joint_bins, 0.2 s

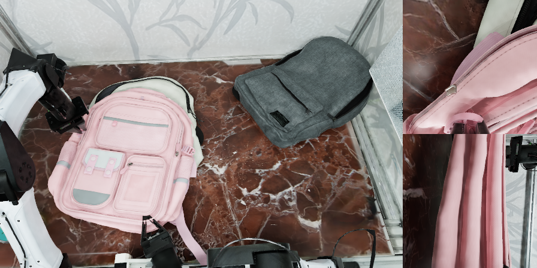R joints 91 128 47 67 64 -76, 144 113 66, 90 43 -12, 11 5 99, 42. L joints 5 125 106 -72 5 -26, 417 326 86, -1 -9 -100, 51 -86 7, 9. Camera -7 -26 789, 48 0 -87, -4 -100 -2

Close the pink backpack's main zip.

128 128 128 128 128 128 2 130 148 157 104 132 132 81
